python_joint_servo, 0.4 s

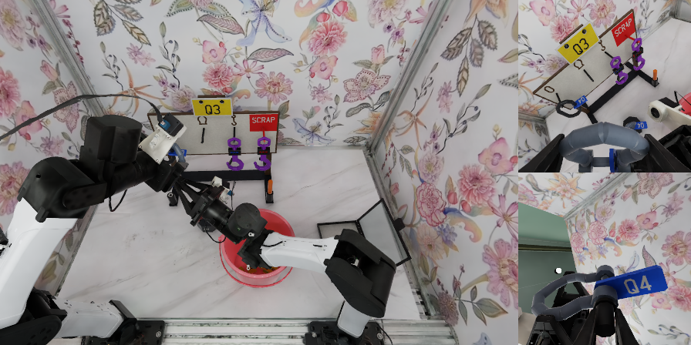R joints 60 97 57 61 2 119, 258 127 368, 50 78 36, -25 53 -81, 17. L joints -37 78 112 -68 -15 15, 285 141 440, 80 -27 -54, -51 -78 -36, 75. Camera -130 -55 880, 64 0 -77, 0 -100 1
right.servo_j([1.042, 1.691, 1.001, 1.067, 0.037, 2.073])
right.gripper.move(0.017)
left.servo_j([-0.649, 1.360, 1.952, -1.192, -0.257, 0.258])
left.gripper.move(0.075)

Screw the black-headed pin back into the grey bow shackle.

right.servo_j([1.039, 1.683, 0.994, 1.059, 0.059, 2.064])
right.gripper.move(0.036)
left.servo_j([-0.641, 1.357, 1.948, -1.191, -0.240, 0.263])
left.gripper.move(0.033)
